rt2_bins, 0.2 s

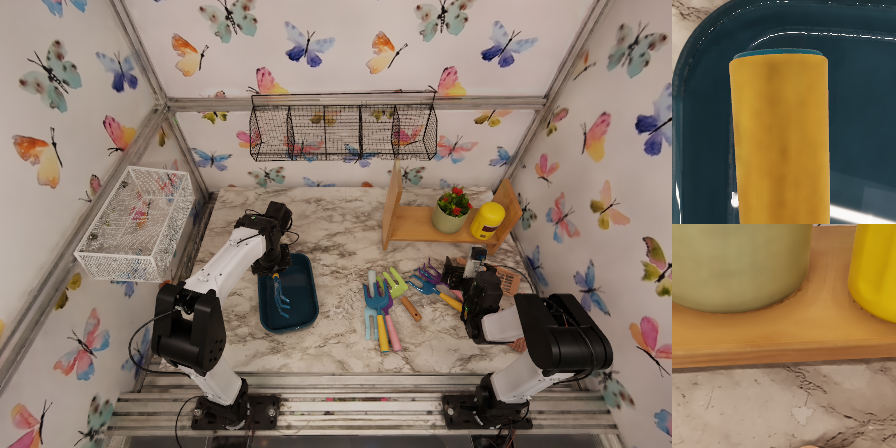R 371 -322 96, 95 -13 -28, -13 -99 3, 93. L 329 232 135, 18 9 -98, 26 -96 -4, 21. Camera -108 55 894, 62 0 -79, 0 -100 -1

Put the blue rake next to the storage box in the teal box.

0 128 128 128 128 128 128 0 128 133 109 129 129 129 255
